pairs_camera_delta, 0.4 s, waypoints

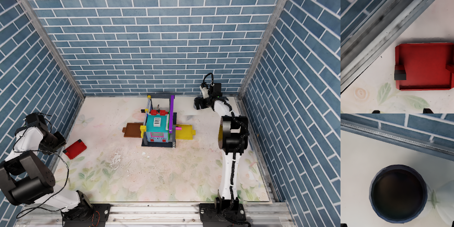R 208 -76 1055, -21 -8 97, 95 -26 18, 95. L -571 176 845, -18 46 87, 68 -59 45, 40. Camera 875, -2 -63 -78

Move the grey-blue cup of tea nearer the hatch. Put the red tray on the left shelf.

R: grip=+1 | L: position x=-1 y=+2 z=+2 rotation rx=-0.9 ry=+0.0 rz=-0.3 grip=+1
